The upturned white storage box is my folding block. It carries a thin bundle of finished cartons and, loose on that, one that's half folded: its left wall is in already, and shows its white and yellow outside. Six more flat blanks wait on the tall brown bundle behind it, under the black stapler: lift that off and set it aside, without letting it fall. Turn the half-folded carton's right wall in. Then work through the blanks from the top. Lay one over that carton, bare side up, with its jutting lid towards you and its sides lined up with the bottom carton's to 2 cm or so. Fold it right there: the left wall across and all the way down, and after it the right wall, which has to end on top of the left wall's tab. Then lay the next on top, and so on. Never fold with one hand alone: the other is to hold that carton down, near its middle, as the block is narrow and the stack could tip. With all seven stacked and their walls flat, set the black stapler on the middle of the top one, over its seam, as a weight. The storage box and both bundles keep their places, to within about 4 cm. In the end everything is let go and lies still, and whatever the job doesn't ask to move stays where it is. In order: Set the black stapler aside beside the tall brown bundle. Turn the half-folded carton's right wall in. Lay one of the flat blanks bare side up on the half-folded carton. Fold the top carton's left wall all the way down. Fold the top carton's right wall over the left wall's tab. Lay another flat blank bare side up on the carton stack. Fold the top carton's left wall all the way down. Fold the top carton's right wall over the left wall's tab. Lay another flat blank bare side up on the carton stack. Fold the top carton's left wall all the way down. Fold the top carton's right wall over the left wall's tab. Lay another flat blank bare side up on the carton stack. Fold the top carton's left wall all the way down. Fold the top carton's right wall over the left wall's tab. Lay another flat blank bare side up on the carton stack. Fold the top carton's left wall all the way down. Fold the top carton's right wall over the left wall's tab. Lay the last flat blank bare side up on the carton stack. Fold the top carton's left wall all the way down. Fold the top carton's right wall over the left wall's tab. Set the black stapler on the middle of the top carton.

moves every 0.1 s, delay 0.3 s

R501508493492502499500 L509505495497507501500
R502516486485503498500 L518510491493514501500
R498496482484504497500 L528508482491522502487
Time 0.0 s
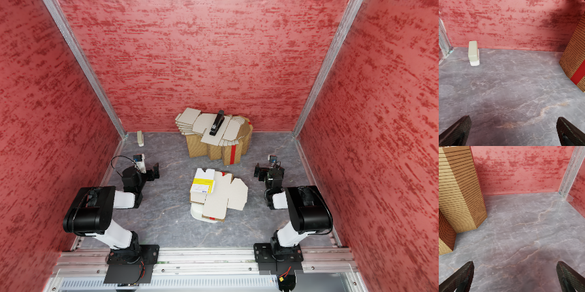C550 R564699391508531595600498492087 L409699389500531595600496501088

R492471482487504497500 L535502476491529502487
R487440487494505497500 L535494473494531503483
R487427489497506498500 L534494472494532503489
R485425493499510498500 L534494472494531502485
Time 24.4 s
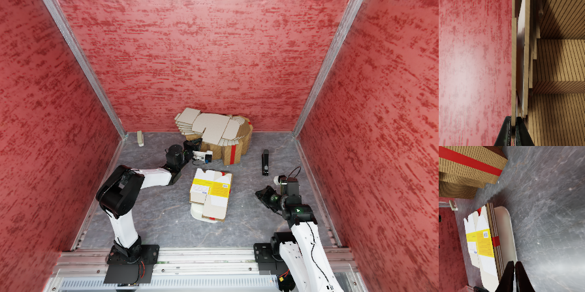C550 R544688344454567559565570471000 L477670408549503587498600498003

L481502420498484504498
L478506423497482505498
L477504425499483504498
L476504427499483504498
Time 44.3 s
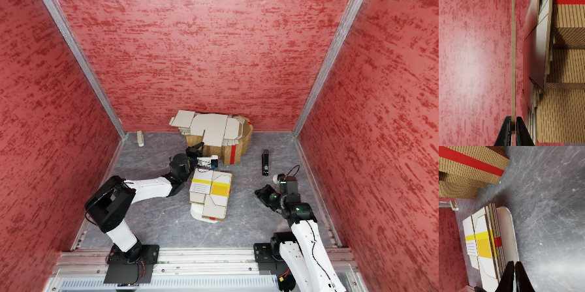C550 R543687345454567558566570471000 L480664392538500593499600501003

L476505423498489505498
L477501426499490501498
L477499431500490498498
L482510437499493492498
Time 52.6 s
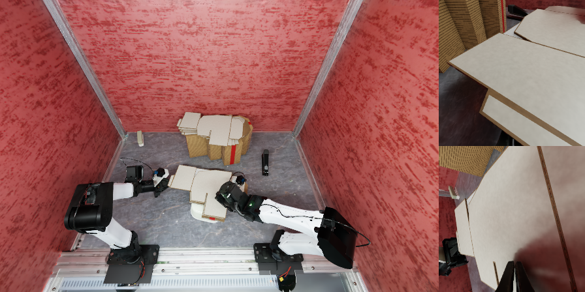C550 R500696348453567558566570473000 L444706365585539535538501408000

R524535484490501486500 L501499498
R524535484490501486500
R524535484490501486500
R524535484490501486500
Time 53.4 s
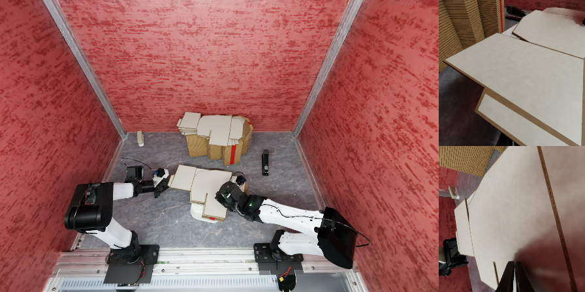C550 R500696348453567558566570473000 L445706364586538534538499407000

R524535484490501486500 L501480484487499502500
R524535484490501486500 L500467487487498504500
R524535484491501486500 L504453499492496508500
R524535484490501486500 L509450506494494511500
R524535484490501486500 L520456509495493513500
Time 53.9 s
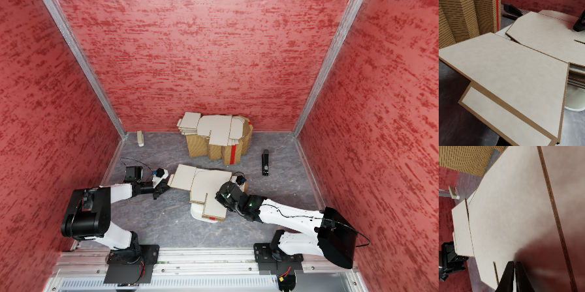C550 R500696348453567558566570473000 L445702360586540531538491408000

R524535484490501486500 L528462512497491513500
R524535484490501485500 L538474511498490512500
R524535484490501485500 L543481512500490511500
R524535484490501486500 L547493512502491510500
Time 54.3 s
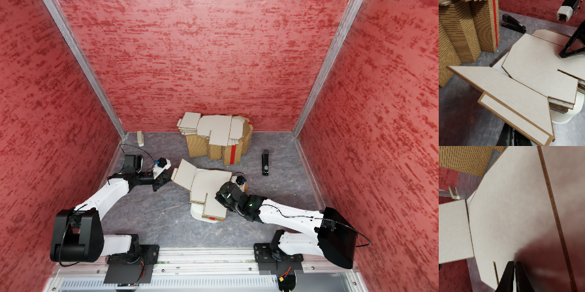C550 R500696348453566558565570473000 L451684361583546531537495407000

R524535484490501486500 L549498515505492509500
R524535484490501486500 L549510515506494508500
R524535484490501485500 L549517514505495507500
R524535484490501485500 L536522515506496505500
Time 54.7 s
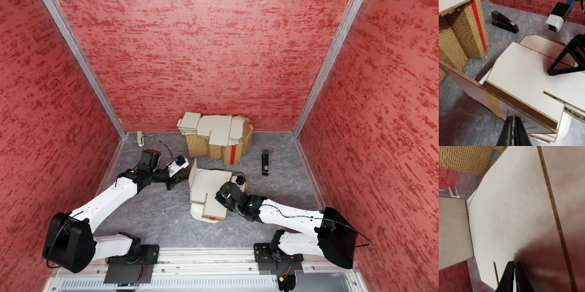C550 R500696348453566558565570473000 L469680357579555527535496407000

R524535484490501486500 L526523516506498502500
R524535484490501486500 L510524515505497502500
R524535484490501486500 L500530510501496504500
R509517488495496492500 L487539500495495509500
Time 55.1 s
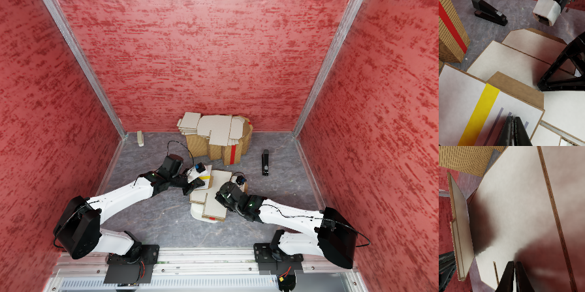C550 R500696348453566558565570473000 L484688354575562523531497405000

R493499493499492499500 L479545493491494513500
R511491488499485501500 L480537495493495512500
R530483482498479502500 L481537494492495512500
R547482486502479507500 L482536494492495512500
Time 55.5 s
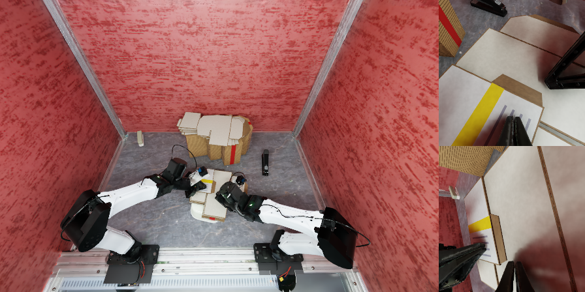C550 R500696348452566558566570473000 L484695354574563522531496405000

R548484489505480510500 L482536494492495512500
R542497489505481509500 L482536494492495512500
R535501488504482508500 L482536494492495512500
R529498489506482508500 L482536494492495512500
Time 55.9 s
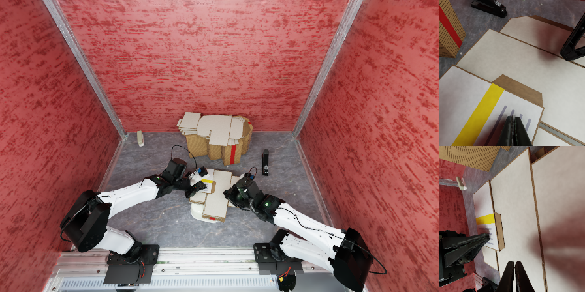C550 R511691347441562552563575481000 L484695354575563522531497405000

R527494490508483508500 L482535494492495512500
R530490501514487506500 L482536494491495512500
R534487512519491505500 L482535494491495512500
R533512522516499503500 L482535494491495512500
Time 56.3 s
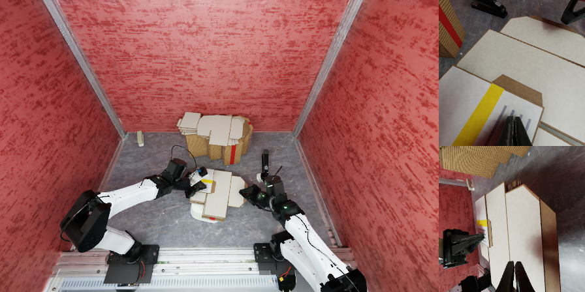C550 R528691348434555551558581488000 L484695354575563523531497405000

R529539529510507501500 L482536494492495512500
R498546517499508502500 L482536494492495512500
R475534509492509503500 L482536494491495512500
R474500503492508498500 L482536494491495512500
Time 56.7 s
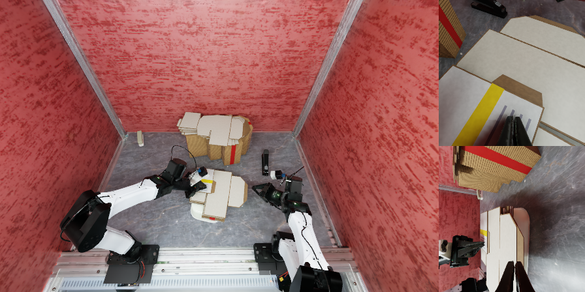C550 R541693353433547558553584493000 L484695354575563523531497405000

R486483501490510494500 L482535494491495512500
R497461512495517491500 L482536494491495512500
R498446521499521488500 L482536494491495512500
R482445524501522489500 L482536494491495512500
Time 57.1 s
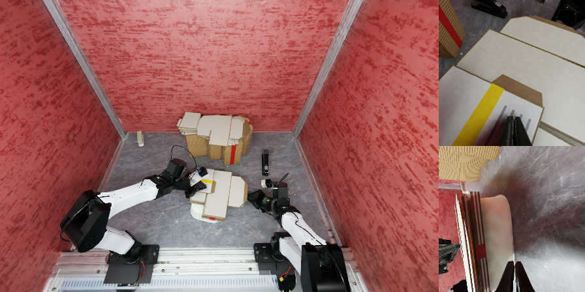C550 R533707350433554550553583482000 L484695354575562523531497405000

R472449527503523491500 L482536494492495512500
R458467525502520494500 L482536494492495512500
R451481526501518495500 L482536494491495512500
R452502521500515496500 L482536494491495512500
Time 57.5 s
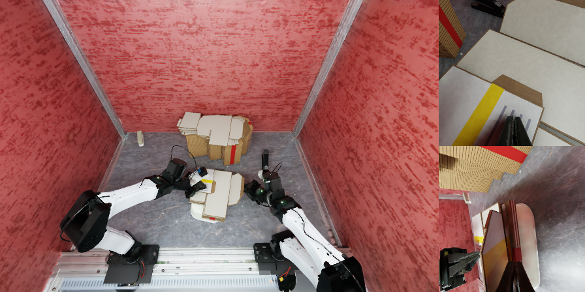C550 R525690354442559557559578479000 L484695354575562523531497405000

R453511517502511498500 L482536494491495512500
R473517507502507499500 L482536494491495512500
R488519500500503499500 L482536494491495512500
R509524490497502495500 L482536494491495512500
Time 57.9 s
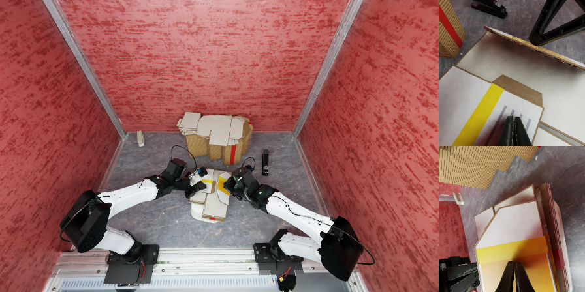C550 R507691356452568556566570472000 L484695354575562523531497405000

R523539479491502488500 L482536494491495512500
R524538479490502487500 L482536494491495512500
R523536480490502487500 L482536494491495512500
R523536481489502487500 L482536494491495512500
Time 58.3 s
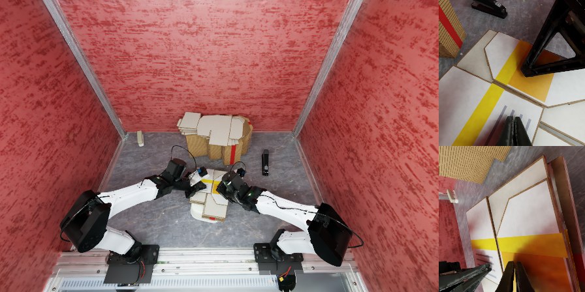C550 R501695356453568556566569472000 L484695354575562523531497405000

R523536481489502487500 L482536494491495512500
R522536482489501487500 L482536494491495512500
R522536482489501486500 L482536494491495512500
R522536482489501486500 L482536494491495512500
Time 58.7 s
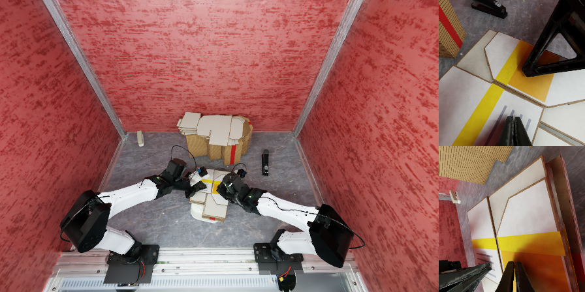C550 R502696356453567557566570473000 L484695354575562523531497405000

R522536482489501486500 L482536494491495512500
R513521487493499492500 L488516497496498508500
R503506493497497497500 L494496499501500504500
R519494484494494494500 L488480514514497512514
R536483475491492490500 L482464530526494519509
R553481472493492493500 L486451548542491520514
R560480474498491498500 L491447557552490520506
R560490476500492500500 L492456553554489520514
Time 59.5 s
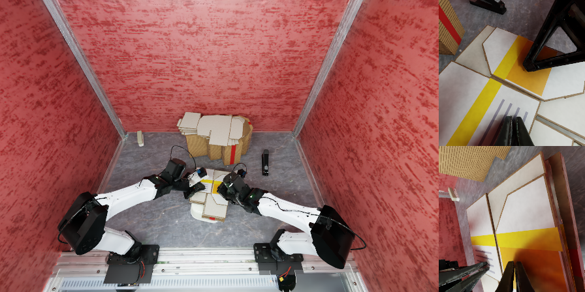C550 R504695353452569554568568473000 L482694354571566524531501405006

R557502475499492499500 L493458553554489520509
R546505478498492499500 L493455550555488519514
R540503482499493500500 L493456546554488518509
R532500487501495500500 L493456542554488518514
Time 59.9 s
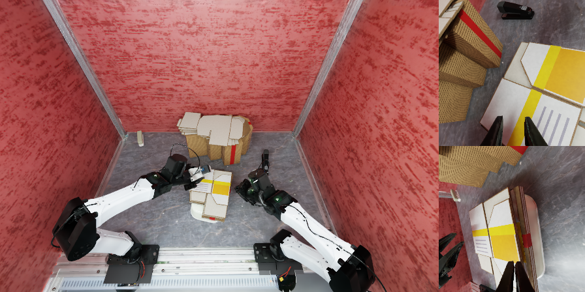C550 R524687349451568554567569474000 L482682365559561553529545416022

R527499491502498500500 L493454540554487517510
R519499495502500500500 L493455537553487516515
R515498500501502500500 L493454533553488515510
R508499500 L495466536547489514514
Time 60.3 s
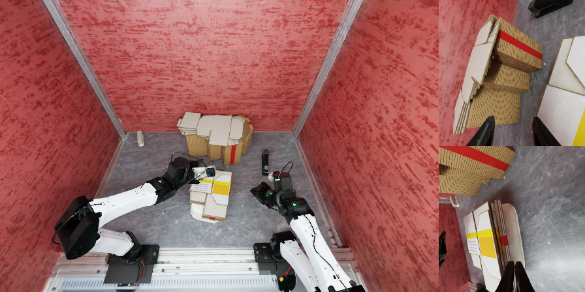C550 R539686347452568556566570472000 L482675374549539578519583447040

R503498500 L497478540540490513509
R499498499 L501496544523492508505
R499498500 L503506546509493503500
R499498500 L506493544505495498500
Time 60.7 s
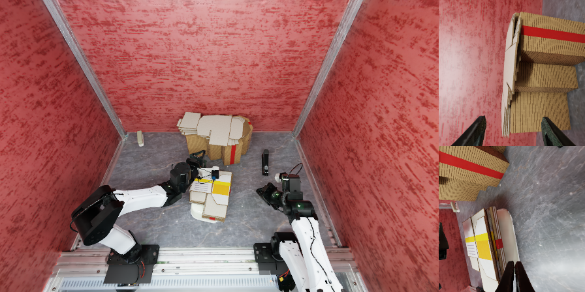C550 R545686346454567558565570470000 L484672383542511590502599487058

R499497500 L508485539505496495500
R500498500 L505488533505496496496
R500498501 L503495530503496498500
R500498501 L501498524502495498466
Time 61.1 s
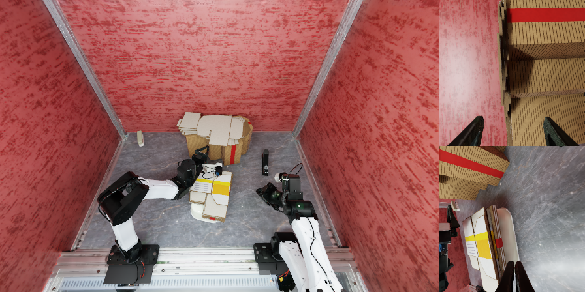C550 R544686346454567558565570471000 L486677396539507592494600495060

R500498501 L498496520502495498468
R500498501 L497495514503495498484
R500498501 L495495512503495498500
R500498501 L495497511502496498500
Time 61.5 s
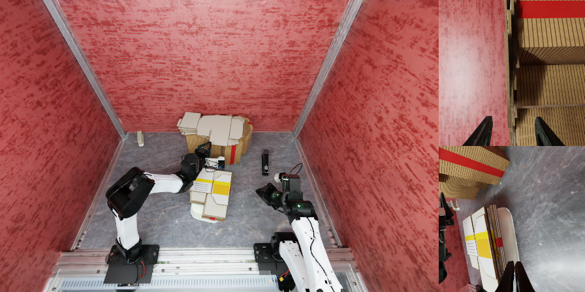C550 R544686346453567558565570471000 L488676402538505592495600496034

R500498501 L495496510502496498500
R500498501 L495495510503495498500
R500498501 L495495510503495498500
R500498501 L495495509502496498500
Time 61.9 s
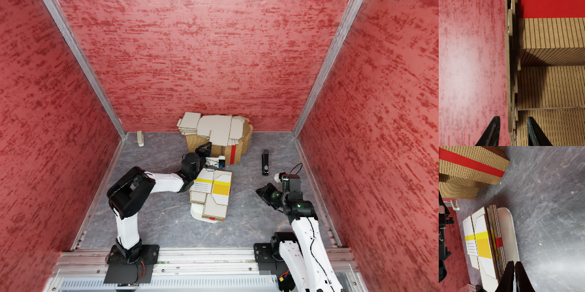C550 R544686346453567558565570471000 L489676403538505592495600496026

R500498501 L495495506502496498500
R501498501 L495494504502497498500
L498495501
hold
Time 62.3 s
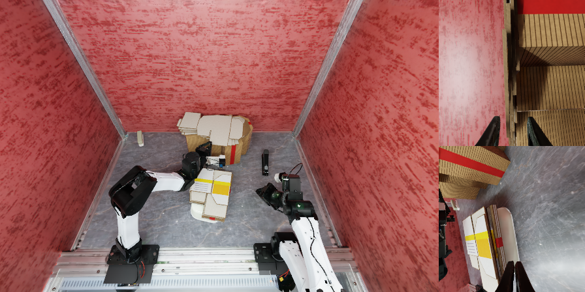C550 R544686346453567558565570471000 L488676405537505593496600497026

hold
hold
hold
hold
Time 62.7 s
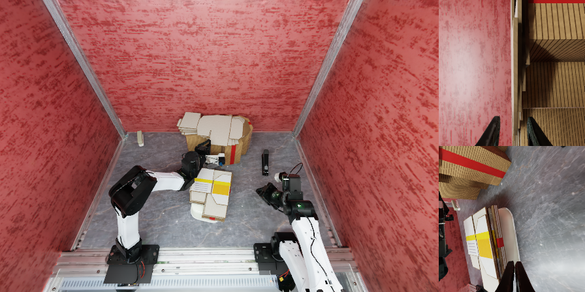C550 R544686346453567558565570472000 L487674406535502594497600498026

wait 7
L501501500500501500474
L501501500500501500474
L501501500500500500490
hold
hold
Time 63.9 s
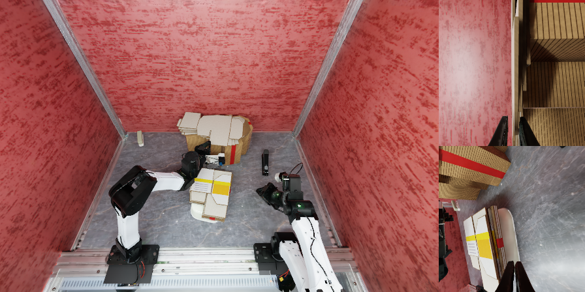C550 R544686346454567558565570471000 L487674406535502594498600499006

hold
L500499500501500502498
L500497500502500502498
L497483499502498502498
L496469498503497502498
L491464474503496501498
L483462450504495499498
L480468427504495498498
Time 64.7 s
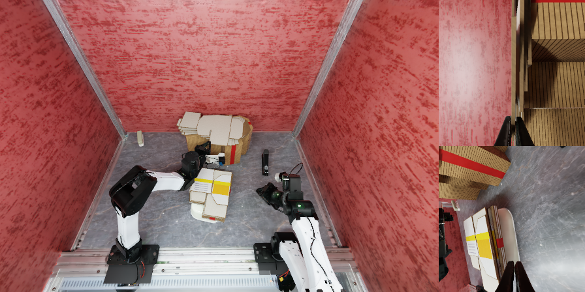C550 R544686346454567558565570471000 L488674406534502594497600499003

L480479421502495499498
L477490423501494501498
L474496426499492502498
L471499427499491502498
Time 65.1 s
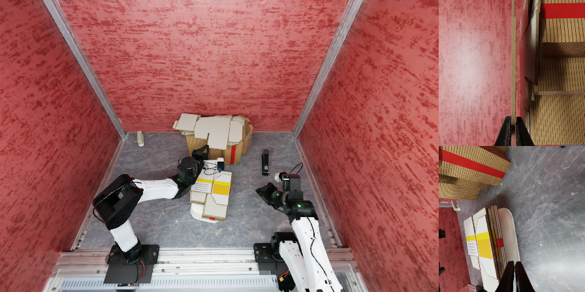C550 R544686346453567558565570471000 L486667390533501594497600500003

L470498427499491502498
L470497429500491500498
L470495431500491497498
L475503436499493492498
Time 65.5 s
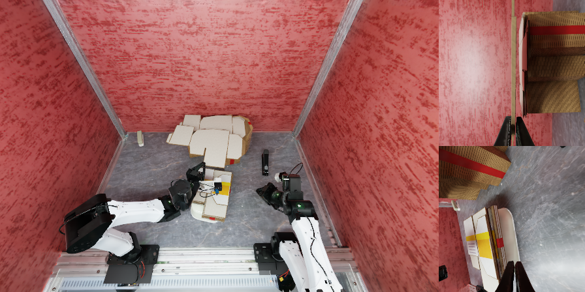C550 R544686346453567558565570472000 L483665364533502594495600499003

L479513440497495488498
L485534456496497489498
L491546470496499489498
L493549485497499494498
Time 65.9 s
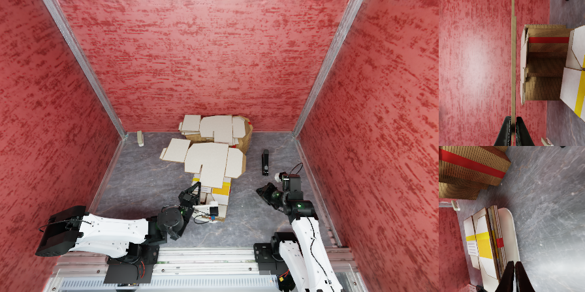C550 R544686346453567558565570472000 L480664339536500593499600500003

L494543491498499497498
L494526496499499498498
L494518499500499501498
L493508501
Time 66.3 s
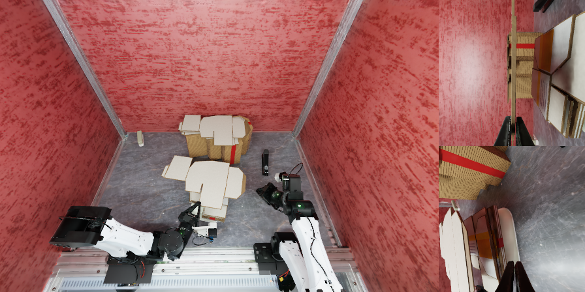C550 R544686346453567558565570471000 L480681328538504592497600497003

L492503501
L493500501
L493500501
L493501501
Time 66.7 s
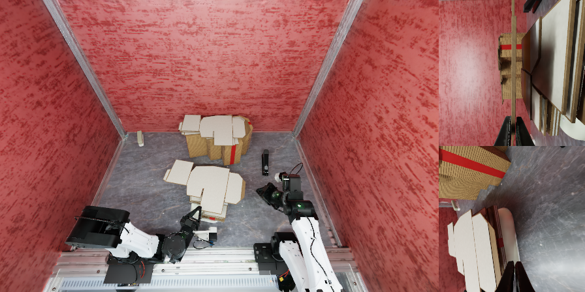C550 R544686346453567558565570471000 L481688327539505592495600497003

L492501501
L493500501
L496499500
L498497500
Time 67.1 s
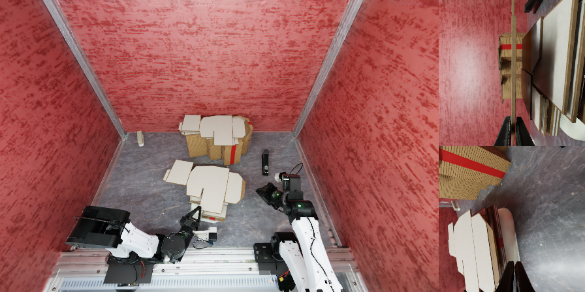C550 R544686346453567558565570471000 L480688327538505592495600497003

L499497500
L499498500
L500499499
hold
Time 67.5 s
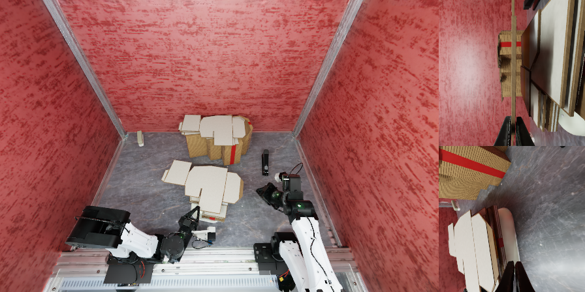C550 R544686346453567558565570471000 L479688327537505593495600497003

hold
hold
hold
L501503500499501498498
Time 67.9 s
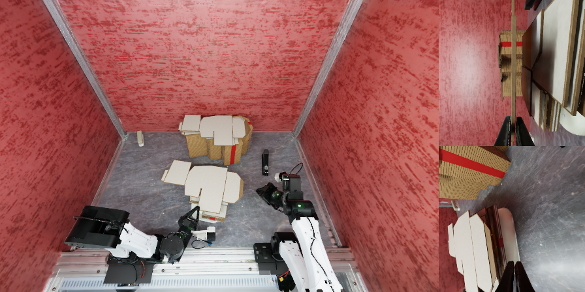C550 R544686346453567558565570471000 L479688327537504593496600497003

L502506501498501495498
L502514501497501496498
L503521500497501499498
L502520500498501502498
L502516500499501503498
L501510500499501501514
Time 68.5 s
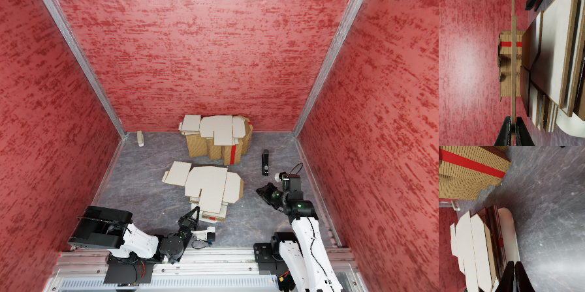C550 R544686346453567558565570471000 L479689327537504593498600496003

L502508500499501500508
L501507500499501500523
L502508500499501501515
L494516499498501506510
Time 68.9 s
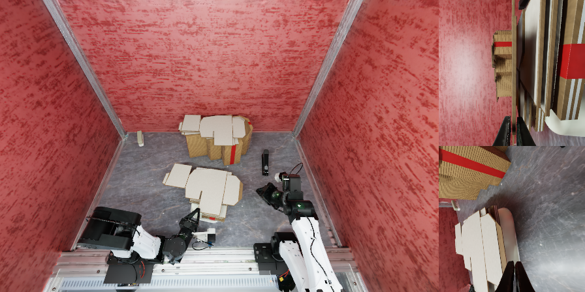C550 R544686346453567558565570471000 L479693327537506593496600495009

L487524497496501510500
L483527496491505512500
L483525496486509510500
L491519498477514504500
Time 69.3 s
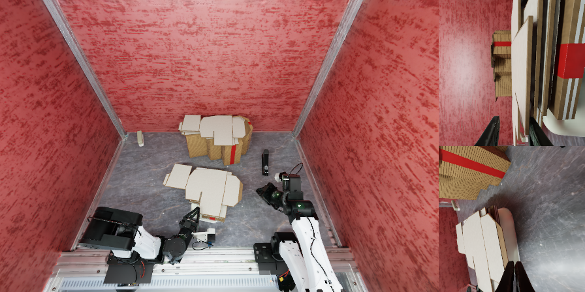C550 R544686346453567558565570471000 L478695327537507593495600494027

L498521499471518501500
L501515502466519497494
L505510501462521493494
L506498502464520488493
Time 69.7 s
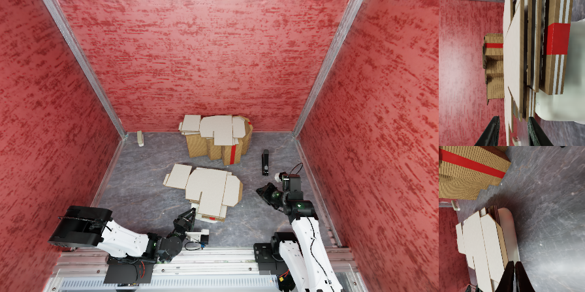C550 R544686346453567558565570471000 L474695327545517588497598482027

L507489503466519485500
L502490503470518486500
L498491503473516486500
L493495502477515487495
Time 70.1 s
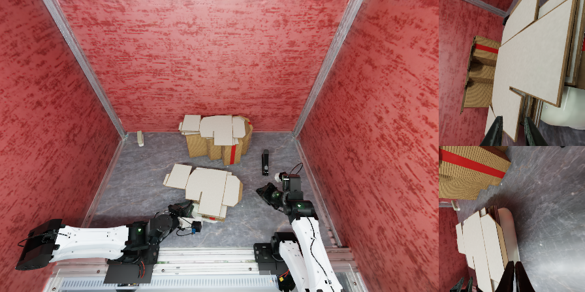C550 R544686346453567558565570471000 L472690333558532575510589455020

L491495501479514487495
L490495502480514487500
L490492502481514487500
L488491502481514486500
